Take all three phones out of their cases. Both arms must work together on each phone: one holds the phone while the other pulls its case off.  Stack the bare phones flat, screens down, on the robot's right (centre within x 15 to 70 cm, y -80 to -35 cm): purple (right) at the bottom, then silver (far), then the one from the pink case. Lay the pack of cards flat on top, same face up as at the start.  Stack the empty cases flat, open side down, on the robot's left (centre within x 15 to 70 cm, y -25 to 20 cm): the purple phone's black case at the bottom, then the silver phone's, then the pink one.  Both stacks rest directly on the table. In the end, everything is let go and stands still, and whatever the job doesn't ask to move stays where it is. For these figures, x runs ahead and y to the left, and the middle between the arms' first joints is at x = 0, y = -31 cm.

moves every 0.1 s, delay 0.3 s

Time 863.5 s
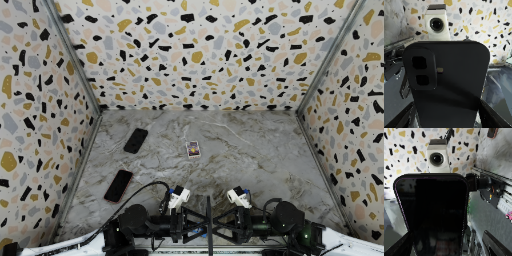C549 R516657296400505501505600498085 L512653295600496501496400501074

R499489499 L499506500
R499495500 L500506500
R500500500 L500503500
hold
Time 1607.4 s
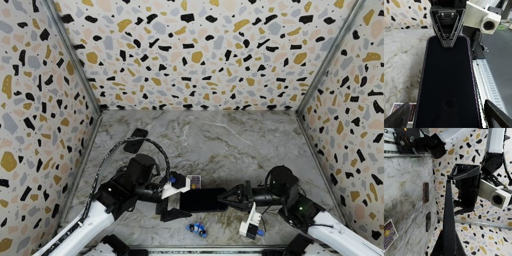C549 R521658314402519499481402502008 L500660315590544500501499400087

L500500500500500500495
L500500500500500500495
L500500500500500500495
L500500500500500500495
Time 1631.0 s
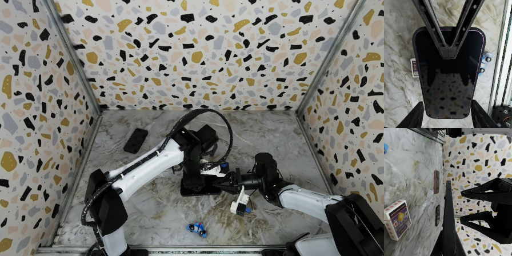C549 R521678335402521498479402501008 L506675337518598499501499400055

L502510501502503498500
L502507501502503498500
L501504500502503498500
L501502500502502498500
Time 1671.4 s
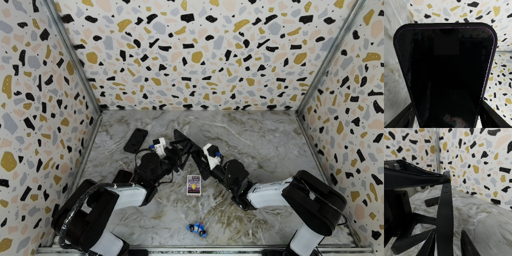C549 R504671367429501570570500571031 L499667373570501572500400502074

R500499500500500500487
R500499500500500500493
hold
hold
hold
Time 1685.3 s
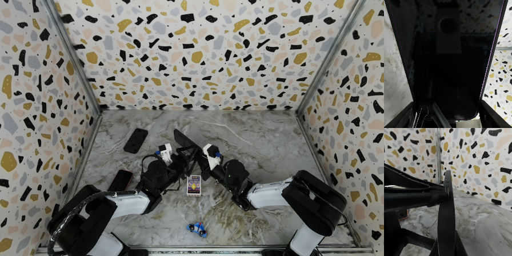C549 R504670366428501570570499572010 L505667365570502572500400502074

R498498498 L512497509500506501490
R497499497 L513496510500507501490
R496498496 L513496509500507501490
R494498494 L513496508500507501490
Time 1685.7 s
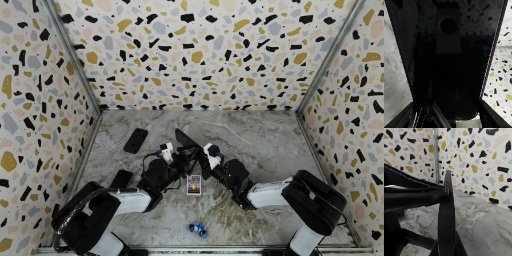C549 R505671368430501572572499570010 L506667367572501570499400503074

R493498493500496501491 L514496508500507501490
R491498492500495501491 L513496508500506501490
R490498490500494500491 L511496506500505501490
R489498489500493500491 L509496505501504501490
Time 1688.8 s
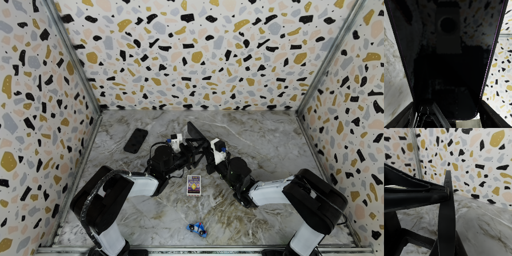C549 R513672375443502582582500557010 L514668374583502556500400504074

R467497471502481500491 L512495501501503501490
R467496471502481500491 L512495501501503501490
R467496471502481500491 L512495501501503501490
R467497471502481500491 L512495501501503501490
R467497471502481500491 L512495501501503501490
R467497471502481500491 L512495501501503501490
R467497471502481500491 L512495501501503501490
R467496471502481500491 L512495501501503501490
R467497471502481500491 L512494501501503501490
R467497471502481500491 L512495501501503501490
R467496471502481500491 L507494499501500501490
R467497471502480500491 L502494497501498501490
R467497471502480500491 L498494494501496501490
R467497471502481500491 L494494491502494501490
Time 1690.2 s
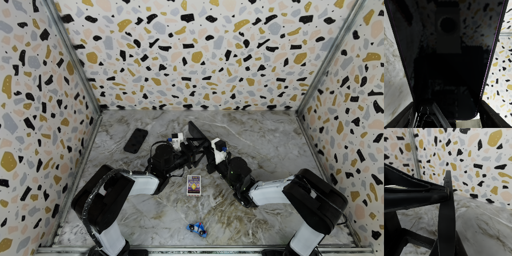C549 R514672375444502583583501556010 L515668374583503555500400504074

R468496472502481500491 L491495489502492500490
R471496474502483500491 L490494489502492500490
R475496478502485499491 L490494490502491500490
R479496481502487499491 L489494490502491500490
R482496484502489499491 L490494490503492500490
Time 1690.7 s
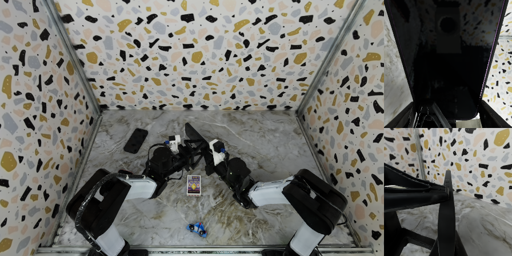C549 R511672373440502580580501560010 L512668372580503559501400505074

R486496487502491499491 L491495491503492500490
R489496490502493500491 L492495492503493500490
R492496493502495500491 L493495493503494500490
R495496495502497500491 L493495493503494500490
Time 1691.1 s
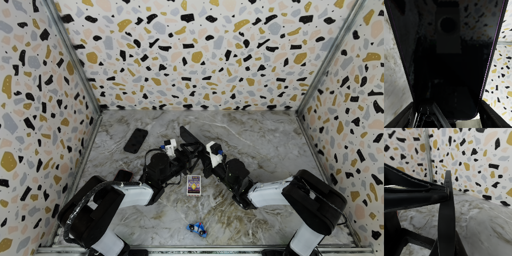C549 R507672370434503575575501566010 L509668369576504565500400505074

R497496497 L493495493503494500490
R499496499 L494495494502495500490
R501497501 L496495496502496501490
R502497503 L498495498502498501490
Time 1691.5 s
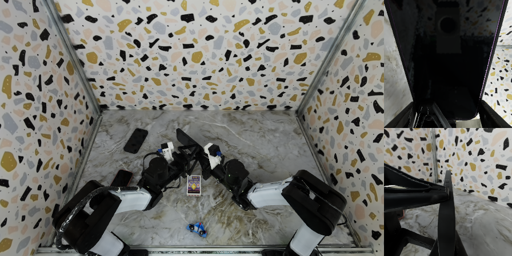C549 R505672368431503572572501569010 L506668367572503569500400504074

R503497503 L498496498
R503498503 L499497498
R503498503 L499496498
R503499503 L499497499
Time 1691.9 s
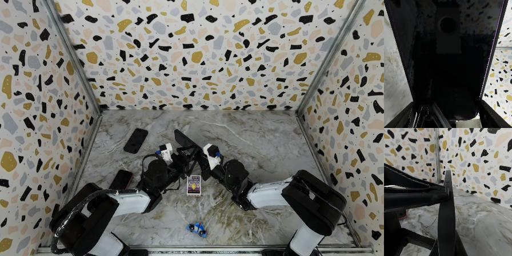C549 R504671367429502570570500571010 L506667366571502571500400503074

R503500504 L499498499
R504501504
R504501504
R504501504
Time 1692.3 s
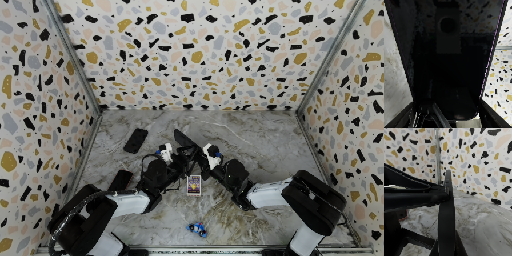C549 R504671367429501570570500571010 L505667365570502571500400502074

R504501504
R504501504
R503501504
R503500498500498499491 L500499495501496499490
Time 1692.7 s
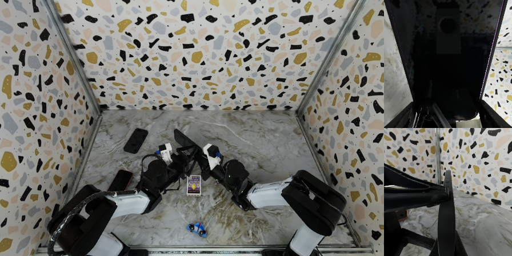C549 R504670367429501570570500571010 L505667365570502571500400502074

R504499493500494499491 L501498489501492499490
R504499488500490499491 L502497485501488499490
R506500485500488499491 L503498484501488500490
R507502484499488500491 L504500483500488500490
R506503484499488500491 L504502483500489500490
R506504483498488500491 L504503483500489500490
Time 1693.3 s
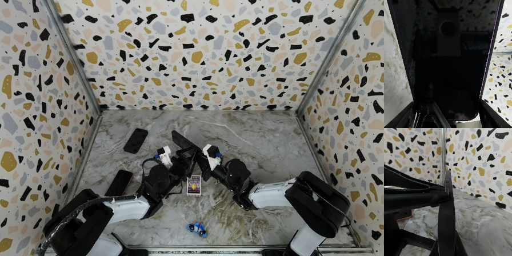C549 R503669364424500565565497576010 L505665363562500579499400500074

R507504484498488500491 L504503483500489500490
R507503483498487500491 L505502482500489500490
R507503483498487500491 L504501482500489500490
R507503483498487500491 L505501483500489500490
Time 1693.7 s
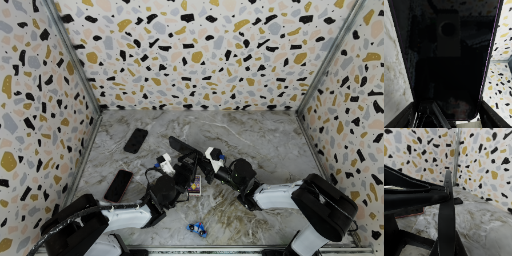C549 R503667359415499553553496584010 L505664358550498587499400498074

R508503484498488500491 L506501483500490500490
R508503484498488499491 L507501484500490500490
R509503484497488499491 L509501485500490500490
R510504490497492499491 L509502491500494500490
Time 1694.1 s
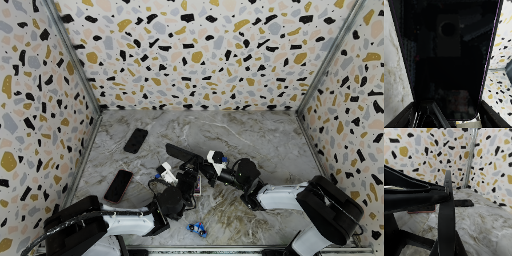C549 R503666352408499540540494591010 L505662352536496593499400496074

R510504491497493500491 L509502492500495500490
R510505492497493500491 L510503493499495500490
R510505492496493500491 L510503492499495500490
R510505495496496500491 L510503495
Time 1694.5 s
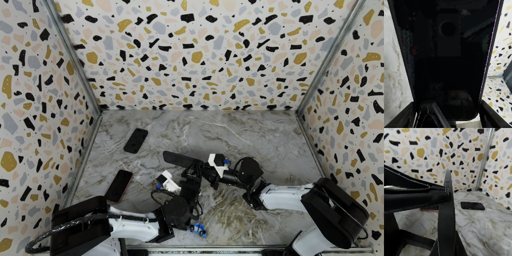C549 R503665347404499528528492596010 L505661347525494597499400495074

R510505495496496500491 L509503495500498500490
R510505495497496499491 L510503495500498500490
R510505494497495499491 L510503494500496500490
R510505494496495499491 L510503494500497500490
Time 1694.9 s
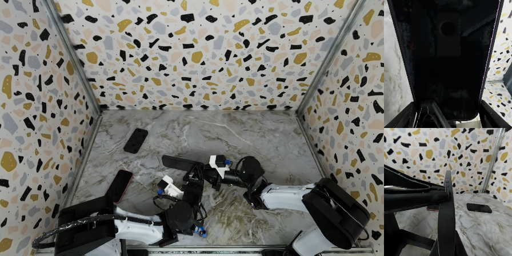C549 R503665344402499520520492598010 L505661344517494598500400494074

R509506497496497499491 L509504497
R509506500496499499491 L509504500
R509506502496501499491 L509504502
R509506502496501499491 L509505502
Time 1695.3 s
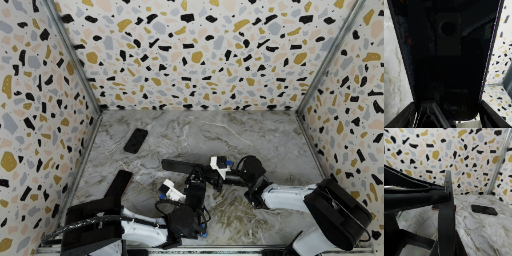C549 R503664342401499514514491599010 L505660342511493599500400493074

R509507503496501499491 L509505502
R509507503496501499491 L509505502
R508507502496501500491 L508505502
R506506502496502500491 L506505501
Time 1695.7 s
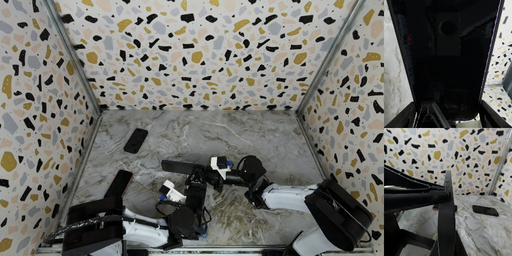C549 R504664342401499513513491599010 L505660341511493599500400493074

R503505502496501500491 L504503501
R501503502497501500491 L502502500
R501502502497501500491
R500502502497501500491
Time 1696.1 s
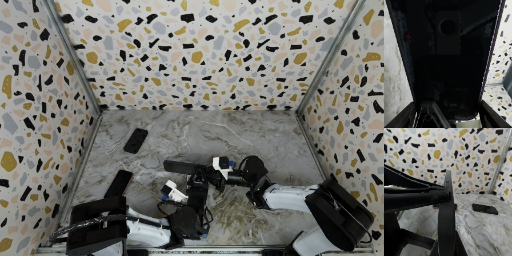C549 R505665342401500513513492599010 L507661341512494599499400494074

R500502501497501500491
hold
R500501502
R500501502
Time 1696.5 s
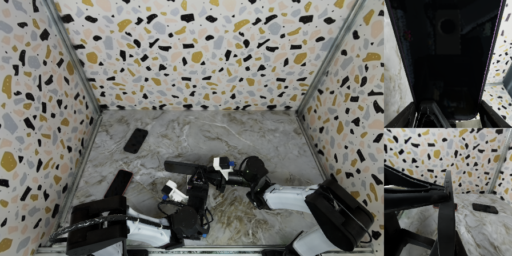C549 R506665342401500513513492599010 L508661341513494599499400494074

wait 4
L501500504500502501490
L501499509500503501490
L502499512500504501490
R498501498 L502498513499505501490
R498501497 L501498514499505501490
R497501494499497500491 L501498515499505501490
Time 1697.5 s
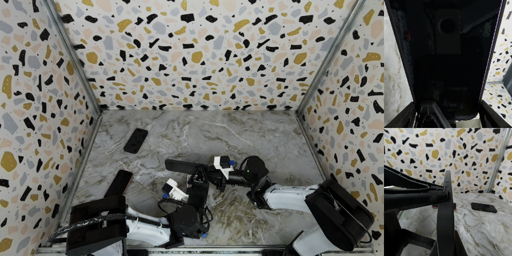C549 R506665343401499516516493599010 L508661343515494599499400494074

R496502491500495499491 L501498516500504500490
R495502488500493499491 L501497516500504500490
R494502485500492499491 L501497517500504500490
R493501482501490499491 L501496518500504500490
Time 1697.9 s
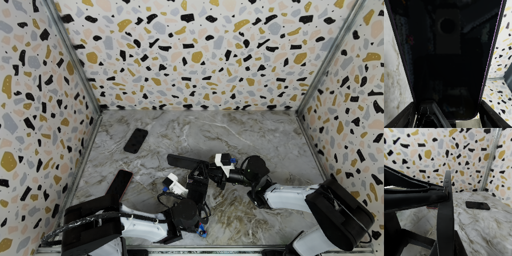C549 R508665346402499522522495597010 L509661346522495597499400495074

R491501479501489499491 L501495519500504501490
R490501476501487499491 L501494520500504501490
R489500473502485500491 L502493521501503501490
R488500470502483500491 L502492522501503501490
